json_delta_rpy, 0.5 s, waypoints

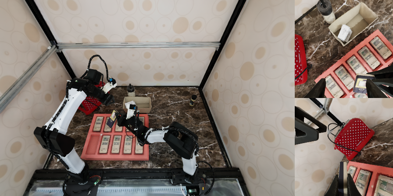R 320 125 190, 68 73 -7, 46 -50 -74, 14. L 380 170 269, 37 -31 -88, -64 -77 0, 64. Camera -129 -55 885, 64 -1 -77, -1 -100 0

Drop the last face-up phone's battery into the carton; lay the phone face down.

{"right": {"position": {"x": -17.9, "y": 6.2, "z": 28.0}, "rotation": {"roll": -46.8, "pitch": -38.7, "yaw": 22.7}, "grip": 0.00}, "left": {"position": {"x": 0.3, "y": -0.3, "z": 0.1}, "rotation": {"roll": 0.3, "pitch": 0.1, "yaw": 0.4}}}
